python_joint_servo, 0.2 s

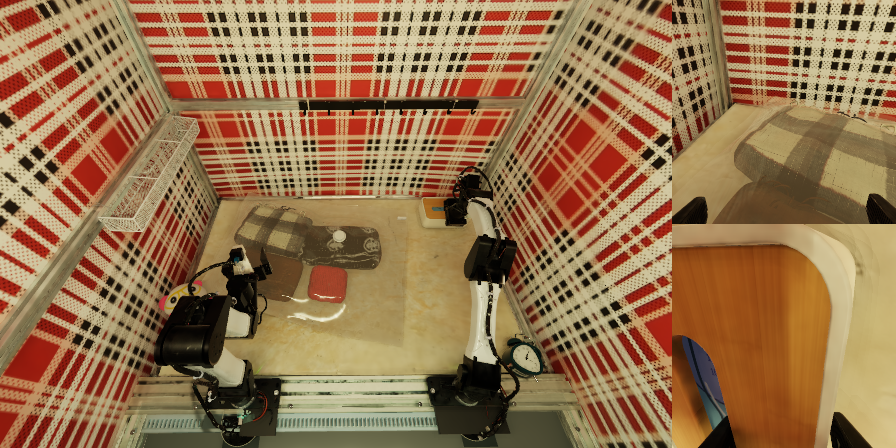R joints -11 152 144 -56 -6 80, 603 -407 53, 44 2 -90, -90 1 -44, 53. L joints -1 90 12 75 -13 -4, 369 334 146, 98 19 -6, 19 -98 6, 92. Camera -119 54 892, 63 -1 -77, -1 -100 0
right.servo_j([-0.186, 2.658, 2.514, -0.970, -0.103, 1.398])
right.gripper.move(0.053)
left.servo_j([-0.011, 1.575, 0.211, 1.314, -0.219, -0.063])
left.gripper.move(0.092)

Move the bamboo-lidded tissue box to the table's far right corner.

right.servo_j([-0.186, 2.659, 2.519, -0.965, -0.100, 1.396])
right.gripper.move(0.013)
